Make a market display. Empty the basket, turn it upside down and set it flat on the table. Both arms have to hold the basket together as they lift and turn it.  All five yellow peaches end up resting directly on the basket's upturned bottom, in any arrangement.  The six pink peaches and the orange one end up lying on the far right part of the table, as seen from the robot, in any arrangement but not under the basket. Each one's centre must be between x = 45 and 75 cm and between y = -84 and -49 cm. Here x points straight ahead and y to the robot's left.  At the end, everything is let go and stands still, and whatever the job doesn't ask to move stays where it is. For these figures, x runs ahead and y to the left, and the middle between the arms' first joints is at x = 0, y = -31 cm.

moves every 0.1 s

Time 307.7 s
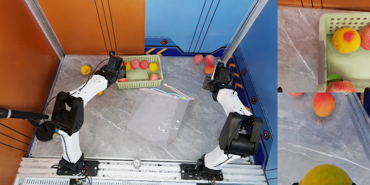C560 R601704383525574563595496468053 L461703407494568574600501507087

R533492504508504501500
R530500505505503501500
R529505505503502501500
R528518505499502501500
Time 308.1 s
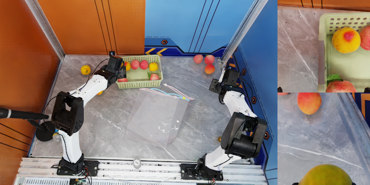C560 R608706380523575562594501465053 L461703407494568574600501507087

R523531506496502500500
R516528508497501499500
R512525509497500499500
R511519510499501498500
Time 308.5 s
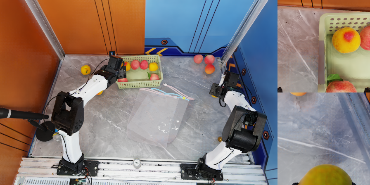C560 R610717379519581555594501465053 L461703407494568574600501507087

R512516511500501498500
R512514512500502497500
R512511513501502497500
R513506514502502497500
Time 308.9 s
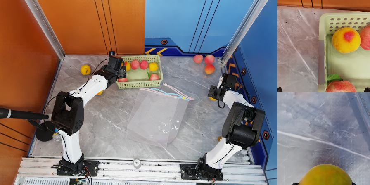C560 R610724378517585550594502465053 L461703407494568574600501507087

R513504514503502496500
R513502515503502496500
R514501516504502496500
R514501516504502496500
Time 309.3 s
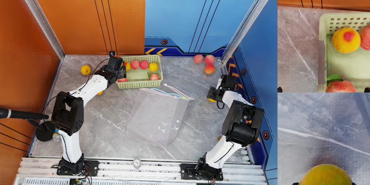C560 R610727377516586548594502465053 L461703407494568574600501507087

R514500517504502496500
R514499517504502496500
R514499516504502496500
R514498516504502496500
